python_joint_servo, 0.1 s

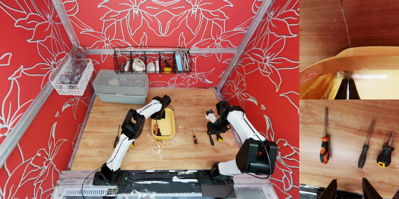R joints -5 82 64 -72 -6 -16, 234 -320 116, 1 8 -100, 15 -98 -8, 37. L joints -38 139 120 -65 -10 -35, 404 23 21, 17 9 -98, -5 -99 -10, 5. Camera -142 77 892, 65 0 -76, -1 -100 0
right.servo_j([-0.093, 1.434, 1.115, -1.253, -0.099, -0.275])
right.gripper.move(0.037)
left.servo_j([-0.661, 2.428, 2.086, -1.134, -0.169, -0.609])
left.gripper.move(0.005)

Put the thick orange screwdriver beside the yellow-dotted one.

right.gripper.move(0.038)
left.servo_j([-0.662, 2.420, 2.080, -1.133, -0.168, -0.610])
left.gripper.move(0.000)
